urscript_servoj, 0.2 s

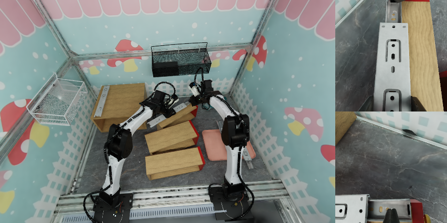R joints 7 124 110 -35 -25 -12, 557 -175 158, 54 47 -70, 50 -85 -17, 0. L joints -31 129 115 -34 18 21, 486 -45 141, 38 -59 -71, -85 -53 -1, 41. Camera -104 2 863, 63 -2 -77, -6 -100 -3
servoj([0.1165, 2.1618, 1.9140, -0.6148, -0.4311, -0.2048]) # right
rq_move(255) # right
servoj([-0.5374, 2.2506, 2.0070, -0.5925, 0.3225, 0.3633]) # left
rq_move(143) # left

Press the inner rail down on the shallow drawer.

servoj([0.1174, 2.1601, 1.9064, -0.6165, -0.4399, -0.1996]) # right
servoj([-0.5372, 2.2568, 2.0129, -0.5953, 0.3362, 0.3610]) # left
rq_move(255) # left
